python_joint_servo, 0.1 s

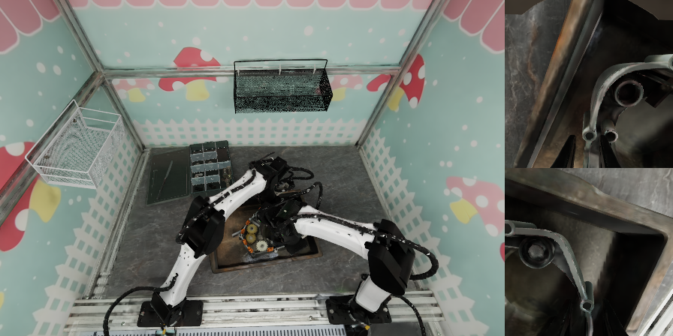R joints 52 100 73 -69 12 117, 202 -103 88, 10 -22 -97, -90 -43 1, 26. L joints -42 132 121 -69 3 16, 356 -27 87, 8 -14 -99, -85 -53 1, 20. Camera -86 55 886, 62 -2 -79, -1 -100 1
right.servo_j([0.905, 1.744, 1.277, -1.211, 0.216, 2.042])
right.gripper.move(0.026)
left.servo_j([-0.740, 2.312, 2.107, -1.200, 0.059, 0.286])
left.gripper.move(0.020)

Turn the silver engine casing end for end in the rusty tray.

right.gripper.move(0.000)
left.servo_j([-0.742, 2.320, 2.113, -1.204, 0.055, 0.281])
left.gripper.move(0.000)
